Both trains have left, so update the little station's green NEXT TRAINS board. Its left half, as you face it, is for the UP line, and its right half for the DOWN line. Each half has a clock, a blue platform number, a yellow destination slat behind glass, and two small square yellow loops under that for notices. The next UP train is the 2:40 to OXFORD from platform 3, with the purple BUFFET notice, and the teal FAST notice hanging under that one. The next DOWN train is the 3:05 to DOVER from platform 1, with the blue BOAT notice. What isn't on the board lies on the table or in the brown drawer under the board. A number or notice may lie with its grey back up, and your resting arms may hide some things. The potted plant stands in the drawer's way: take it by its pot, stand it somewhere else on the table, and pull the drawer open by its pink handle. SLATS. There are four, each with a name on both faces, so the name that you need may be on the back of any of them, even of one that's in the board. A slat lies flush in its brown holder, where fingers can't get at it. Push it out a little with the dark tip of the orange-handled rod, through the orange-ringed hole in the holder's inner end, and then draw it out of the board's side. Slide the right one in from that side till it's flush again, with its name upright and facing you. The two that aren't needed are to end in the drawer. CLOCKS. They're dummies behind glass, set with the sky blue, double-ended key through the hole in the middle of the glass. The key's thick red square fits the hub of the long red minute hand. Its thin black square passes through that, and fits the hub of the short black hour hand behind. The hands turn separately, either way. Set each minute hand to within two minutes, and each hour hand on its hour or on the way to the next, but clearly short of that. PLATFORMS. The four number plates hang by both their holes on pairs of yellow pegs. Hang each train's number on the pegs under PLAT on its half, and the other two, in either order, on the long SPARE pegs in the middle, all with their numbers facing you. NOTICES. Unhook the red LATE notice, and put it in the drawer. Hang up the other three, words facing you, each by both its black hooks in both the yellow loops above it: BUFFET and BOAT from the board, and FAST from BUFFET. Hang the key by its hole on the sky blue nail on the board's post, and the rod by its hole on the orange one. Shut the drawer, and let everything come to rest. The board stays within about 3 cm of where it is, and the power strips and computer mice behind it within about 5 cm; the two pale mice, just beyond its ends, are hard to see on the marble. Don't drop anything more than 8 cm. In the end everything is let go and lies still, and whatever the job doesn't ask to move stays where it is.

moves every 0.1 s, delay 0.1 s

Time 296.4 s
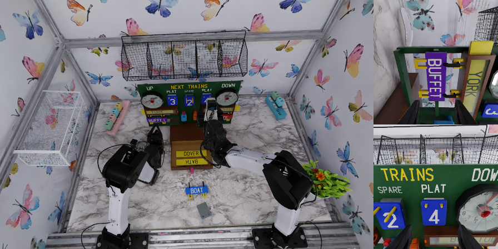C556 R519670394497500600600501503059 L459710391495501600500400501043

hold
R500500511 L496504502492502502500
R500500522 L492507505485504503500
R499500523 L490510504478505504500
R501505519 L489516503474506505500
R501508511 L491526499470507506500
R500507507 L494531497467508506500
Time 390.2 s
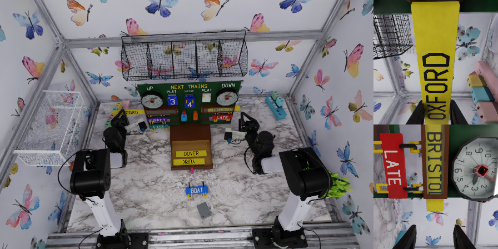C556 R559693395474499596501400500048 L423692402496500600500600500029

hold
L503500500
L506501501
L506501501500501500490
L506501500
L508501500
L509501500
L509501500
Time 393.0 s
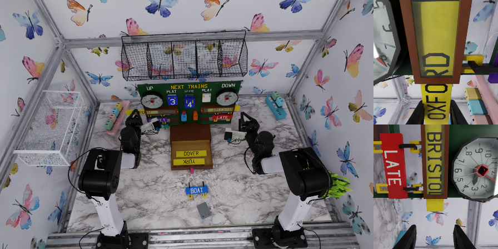C556 R559693395474499596501400500048 L438692403494500600500600500029

L516501502500503499490
L515500502500504499490
L515500502500504499490
L516500502500504499490
L516501502500504499490
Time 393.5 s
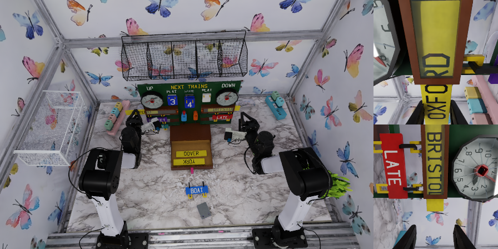C556 R559693395474499596501400500048 L438692402492500600500600500029

L515501502500504499490
L514500502500505499490
L514500502500505499490
L514500502500505499490
L514500502500505499490
L514500502500505499490
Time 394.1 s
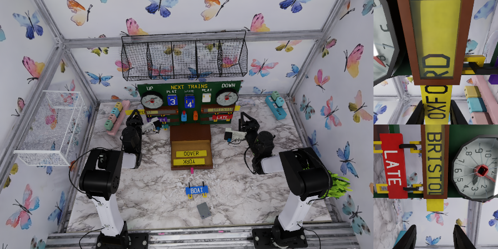C556 R559693395474499596501400500048 L438692402491500600500600500029

L514500502500506499490
L514500502500506499490
L514500502500506499490
L513500502500506499490
L510500501500505499490
hold
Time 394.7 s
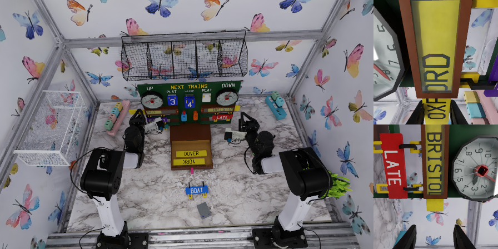C556 R559693395474499596501400500048 L443692403495501600500600499030

L495500501
L496500500
L496500500
L496500500
L496500499
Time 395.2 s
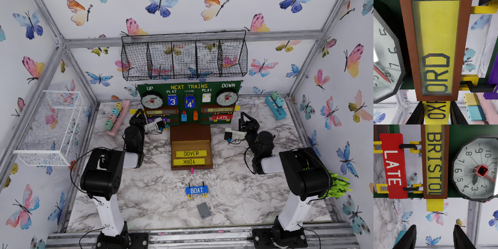C556 R559693395474499596501400500048 L443692403497501600500600499030

L496500499
L496500499
L496500499
L496500499
L496500499
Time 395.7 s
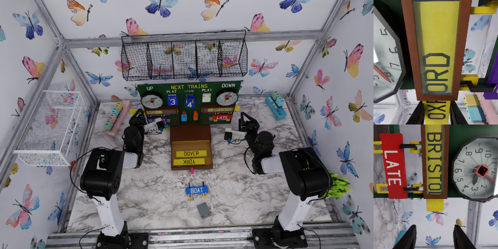C556 R559693395474499596501400500048 L443692403498501600500600499029

L496500500
L497500500500498500516
L497500500500498501516
L496501500500497501512
L494507500497496502500
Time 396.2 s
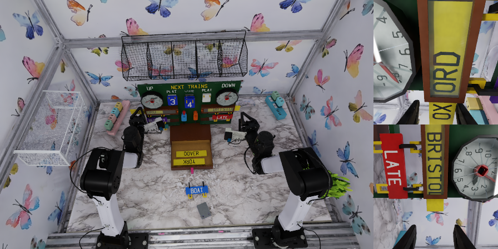C556 R559693395474499596501400500048 L444690403500498600502600502044

L494507500497496502500
L495507500497496502500
L495507490497497502500
L495507480497498502500
L487504473498505502478
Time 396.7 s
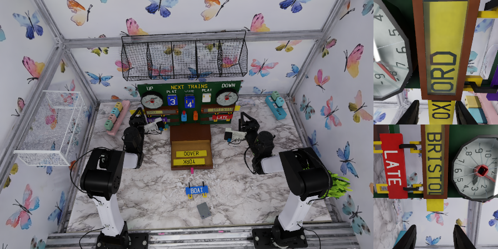C556 R559693395474499596501400500048 L443692402498500600502600500044

L481492474502511502478
L476482482505519501479
L473482489505524501490
L479486498504529502491
L487489505503533502500
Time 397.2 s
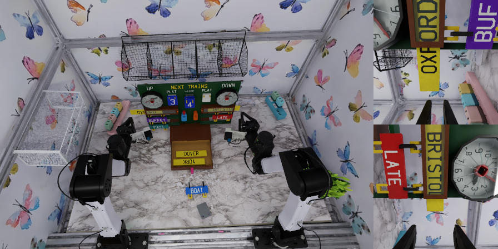C556 R559693395474499596501400500048 L431694394509502600502600497013

L495490519503534502500
L498500528500533502500
L514511522496525501500
L527514513494517500500
L534513503493510500500
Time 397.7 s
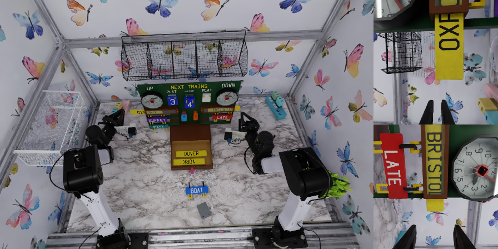C556 R559693395474499596501400500048 L424689402538495592500600505009

L535510502494507500500
L530509502495504500500
L525507502496501500500
L521506501497499500500
L519506500497499500500
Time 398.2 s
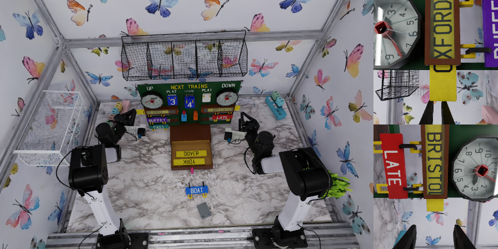C556 R559693395474499596501400500048 L437690403546497589501600503009

L514506500497498500500
L511503500
L508502500
L508501500
L508500500
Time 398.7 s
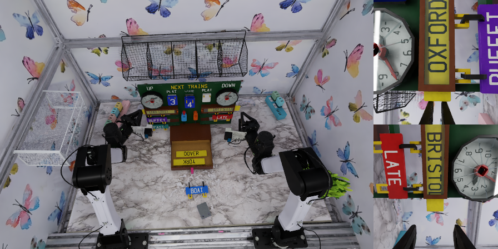C556 R559693395474499596501400500048 L444692404545499589501600501009

L507500499
L507500499
L506500499
L504499499
L503499499
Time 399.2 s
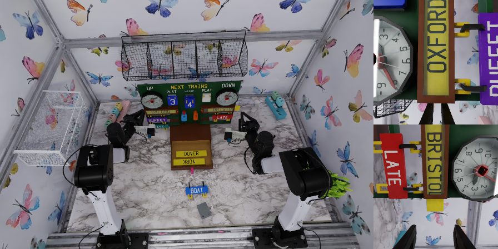C556 R559693395474499596501400500048 L446692404545499589501600501009

L501499498
L501499498
L501499498
L501499499
L501499499
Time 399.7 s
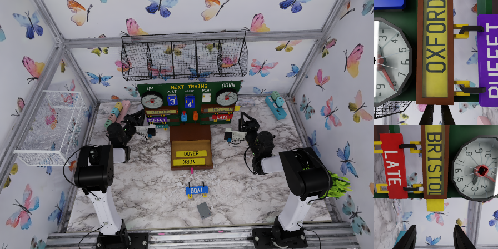C556 R559693395474499596501400500048 L447692404545499589501600501009

L501498499
L501498499
hold
hold
hold
